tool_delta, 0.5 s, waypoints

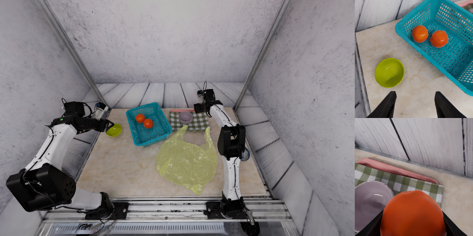R 160 649 673, -18 72 67, 96 -3 29, 68. L -414 570 461, 24 74 63, 94 0 -35, 51. Camera 804, -1 75 66, 100 1 0

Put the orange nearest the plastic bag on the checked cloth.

R459531592507504498482 L500500500500500500499
